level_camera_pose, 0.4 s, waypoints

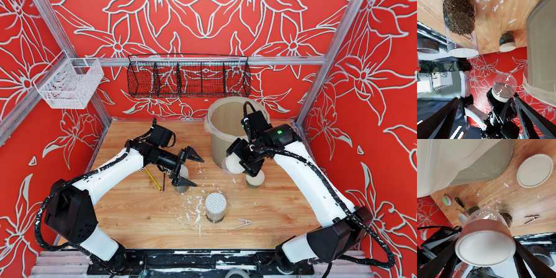R 99 603 399, -36 90 27, 71 44 -55, 78. L -45 636 379, 89 43 -17, 24 -12 96, 96. Camera 865, 0 76 65, 100 1 0
R525651350464590527571544445078 L489659345589543483524488596096

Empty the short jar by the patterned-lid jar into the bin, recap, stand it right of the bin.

R553660358480595522588527462058 L489659345588544483524488596097
